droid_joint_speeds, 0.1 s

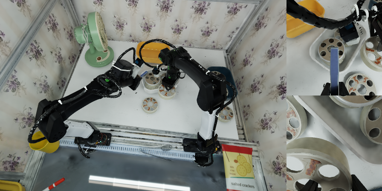R joints 31 115 101 -82 2 -29, 306 -115 126, -4 -4 -100, 87 -49 -1, 42. L joints -40 72 56 -21 2 0, 293 61 208, 61 -50 -62, -64 -77 0, 10. Camera -196 8 894, 49 3 -87, 7 -100 0

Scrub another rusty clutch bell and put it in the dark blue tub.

[-0.25, 0.03, 0.07, -0.04, 0.00, -0.18, 1.00, -0.45, 0.24, 0.10, 0.12, 0.03, 0.03, 1.00]
